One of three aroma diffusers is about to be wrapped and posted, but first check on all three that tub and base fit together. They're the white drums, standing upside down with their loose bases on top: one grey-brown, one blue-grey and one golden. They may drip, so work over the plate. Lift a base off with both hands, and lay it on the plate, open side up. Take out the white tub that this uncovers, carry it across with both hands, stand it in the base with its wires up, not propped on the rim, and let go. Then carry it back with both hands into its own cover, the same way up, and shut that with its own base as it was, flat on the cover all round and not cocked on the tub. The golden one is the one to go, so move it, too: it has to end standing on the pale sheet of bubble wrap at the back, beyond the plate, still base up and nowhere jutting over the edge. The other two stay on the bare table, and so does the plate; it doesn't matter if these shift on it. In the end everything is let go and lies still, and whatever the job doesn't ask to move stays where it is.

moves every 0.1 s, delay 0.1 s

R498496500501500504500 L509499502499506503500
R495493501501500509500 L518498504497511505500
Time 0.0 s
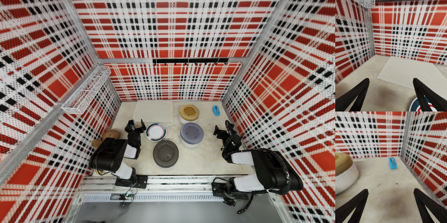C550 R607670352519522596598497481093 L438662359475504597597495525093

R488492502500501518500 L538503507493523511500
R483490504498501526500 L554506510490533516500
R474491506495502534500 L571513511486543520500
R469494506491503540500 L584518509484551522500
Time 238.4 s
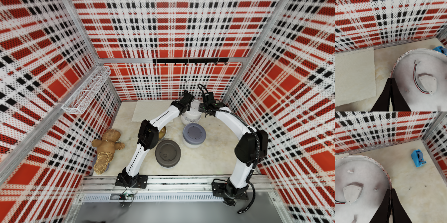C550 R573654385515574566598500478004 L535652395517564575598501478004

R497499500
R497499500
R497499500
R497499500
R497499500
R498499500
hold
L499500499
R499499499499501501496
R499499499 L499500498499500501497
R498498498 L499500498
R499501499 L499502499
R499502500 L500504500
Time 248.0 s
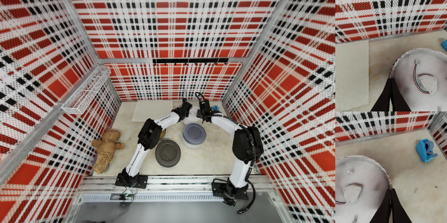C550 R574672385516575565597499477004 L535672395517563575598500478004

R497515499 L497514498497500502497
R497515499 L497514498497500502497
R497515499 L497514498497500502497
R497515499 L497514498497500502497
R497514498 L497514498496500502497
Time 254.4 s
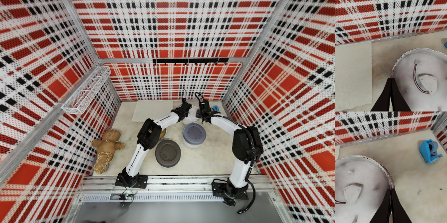C550 R572672386513573567598501479004 L533671395515563577598502479004

R503516495495502500497 L506518498494502500497
R504516496496502500497 L507518498495502499497
R504515496496502500497 L507518499495502499497
R503514496496501499497 L506517499495502499497
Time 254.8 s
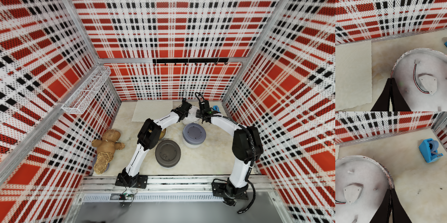C550 R572673386513574566598502479004 L533671395515564576598502479004

R502512496497501499497 L504514498496501499497
R500509497 L502511498497500499497
R500503498 L501503498
hold
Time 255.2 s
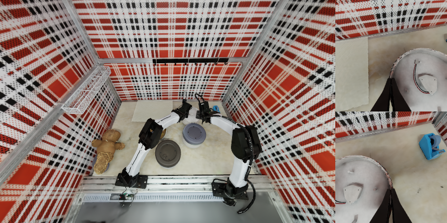C550 R573676385514576563597500478004 L534675395516566573598501478004

hold
R500499499500500500521 L500499499500500500521
R501499499500500500521 L501499499500500500521
R501492498499501500515 L501498500501500499516
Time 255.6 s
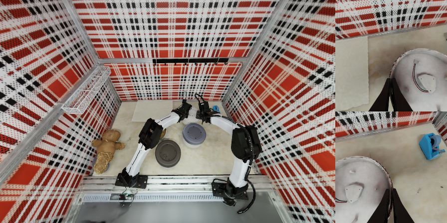C550 R573677385514576563598500478008 L534676395516567573597501478007

R501484497 L505494501502500498500
R501467497 L507492500503500498500
R501449498 L506492501503500498500
R502437496 L504493502503500498500
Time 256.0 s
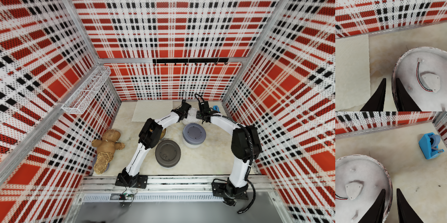C550 R573675384515578561598498479023 L533677395515568571597502478022

R503435490502502502500 L503493503503499498500
R508453476 L502494502
R512472466499501501500 L501495501
R512490463 L501496500
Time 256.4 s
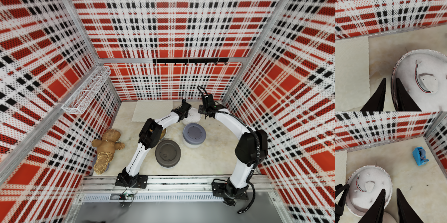C550 R574657383514574565598501479023 L533676395516567573598501478022

R511500465497501500500 L500497500
R507502479497502501500 L500498499
R505500490 L500498499
R503497496
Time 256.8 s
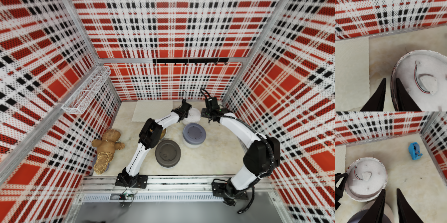C550 R576656374514576564598499479023 L534676395515566573598501478022

R503498497
R503498497
R503497496
R502498497
R501497497
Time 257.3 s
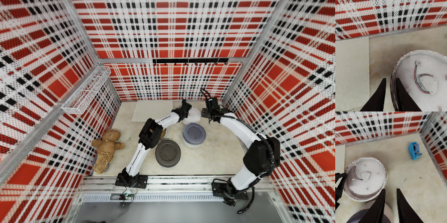C550 R577656374514576563598499479023 L534676395515566573598502479022

R500496498
R500496499
R500497500
hold
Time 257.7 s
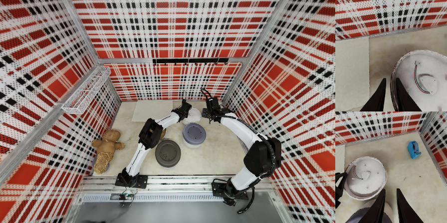C550 R577655373514577563598500478023 L534676395515566573598501479022

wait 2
L500498500
L500498500
L500498500
L500498500
L500498500
L500498500
L500498500
L500498500
L500498500
L500498500
hold
L500501499497498500500
L499503497493495501500
L501505498493495501500
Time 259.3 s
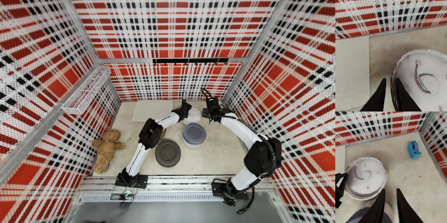C550 R577655373514576563597500478023 L533676395514567573598501479022

L503508500495496501500
L501523498495498503500
L498533497494499505500
L499532499495499505500
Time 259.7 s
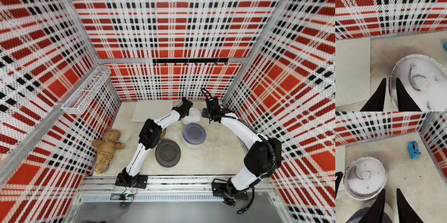C550 R577655373514576563597500478023 L534670395514567573598498482022

L499531499495499505500
L499530500495499505500
L499528500496499504500
L500525501496500504500
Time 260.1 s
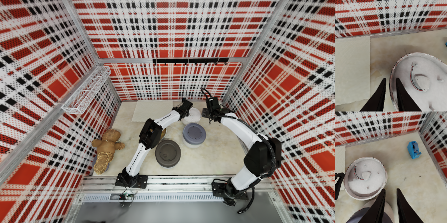C550 R577655373514576563597501478023 L534672395513569571598499483022

L500521500497500503500
L500513500
L500503500
L501497501
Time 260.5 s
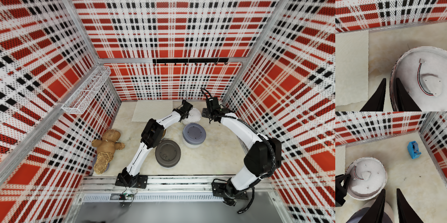C550 R577655373514576563597501478023 L534679394511572569599501483022

L501497501
L501497501
hold
hold
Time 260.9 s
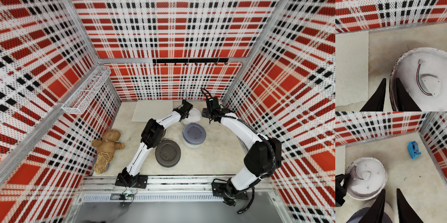C550 R577655373514576563597501478023 L534678395511571569599501483022

hold
L500500500500500500477
L500500500500500500477
L500500500500500500491
L500501500500500501493
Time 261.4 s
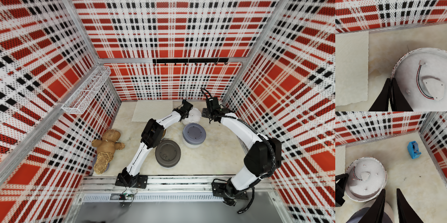C550 R577655373514576563597501478023 L534678395511571569599501483007

L500501500500500501494
L500501500500500501494
L499491499
L498482498499500500494
L499472498
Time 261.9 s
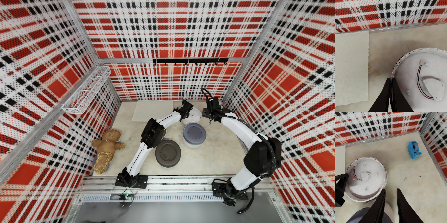C550 R577655373514576563597501478023 L534678395511572569599501484007

L501462500501500499494
L503465503503500497494
L505469505505500495494
L506474506505499494494
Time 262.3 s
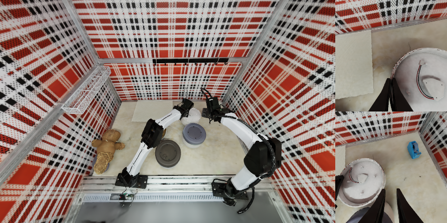C550 R577655373514576563597501478023 L532675393508575566598505483007

L507475506506499493494
L508473508506499492494
L509473509507499492494
L509473509507499492494
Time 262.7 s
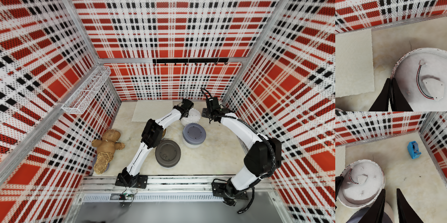C550 R577655373514576563597501478023 L532675392507576565598506482007

L508475508507499492494
L506479506505499494494
L504483503504499495494
L502486501502499497494
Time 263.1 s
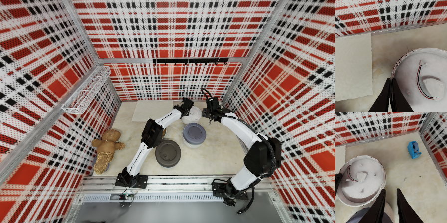C550 R577655373514576563597501478023 L534672394509573568598503483007

L501488500
L500489499
L499491499
L498493499
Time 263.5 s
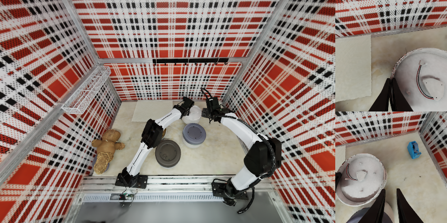C550 R577655373514576563597501478023 L534671395510572569599501484007

L498495499
L498498499
L498500499
L498502499
